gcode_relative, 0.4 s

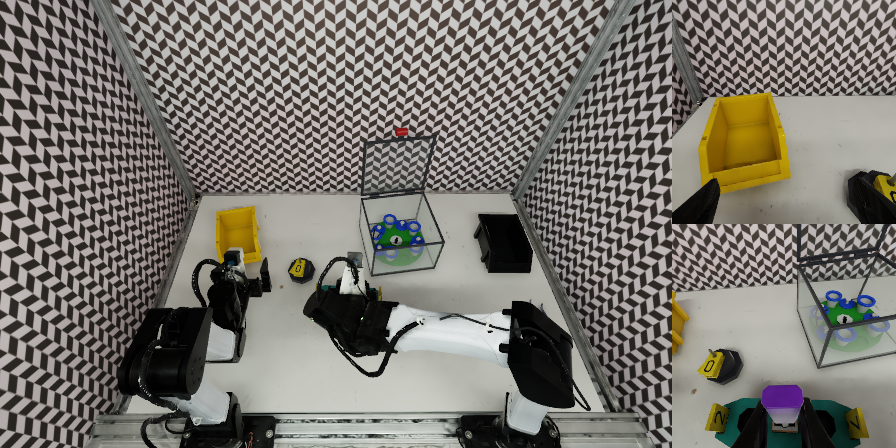R 289 34 185, 90 -2 -43, -4 -100 -4, 21. L 373 303 129, 99 -1 -16, -1 -100 1, 94. Camera -117 62 886, 63 1 -77, 0 -100 -1

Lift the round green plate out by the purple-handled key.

T1 G91 G1 X-0.2 Y-0.5 Z-0.5 A-0.1 B-0.2 C-0.2 S4.6
